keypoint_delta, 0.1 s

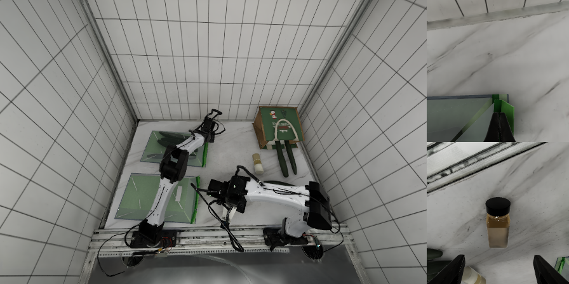R 107 801 263, 5 98 17, -95 -1 32, 75. L -12 879 720, 5 76 65, 99 3 -11, 0. Camera 909, 3 79 61, 100 -3 0

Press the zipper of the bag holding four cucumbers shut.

R500500500504500498496500501 L499509496496507493496506493
